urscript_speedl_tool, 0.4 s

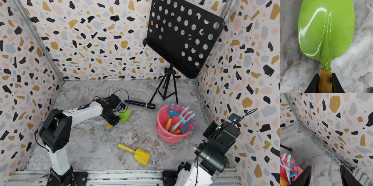R 372 581 280, 61 48 64, 72 0 -69, 50. L -152 835 450, 14 98 14, 76 -2 -64, 20. Camera 881, 1 76 64, 100 -1 0

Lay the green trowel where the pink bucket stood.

speedl(in_tool([0.000, 0.000, 0.000, 0.00, 0.00, 0.00]), a=5) # right
rq_move(115) # right
speedl(in_tool([0.019, -0.138, 0.008, 0.14, 0.02, -0.55]), a=5) # left
rq_move(255) # left
